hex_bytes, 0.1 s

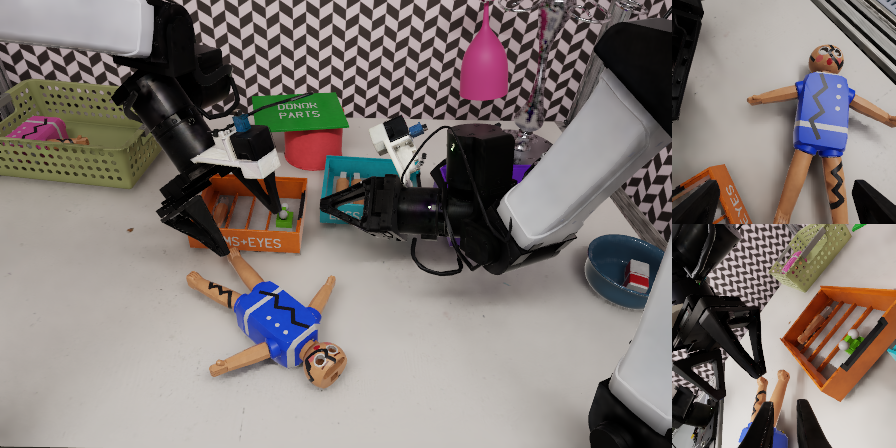R 9 374 472, -94 20 29, 34 72 61, 17. L -92 370 429, 56 74 -36, -55 2 -83, 87. Camera 480, 2 65 76, 100 -3 0

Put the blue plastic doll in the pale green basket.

800800800800800800CF581A8418227C980A81F0A2
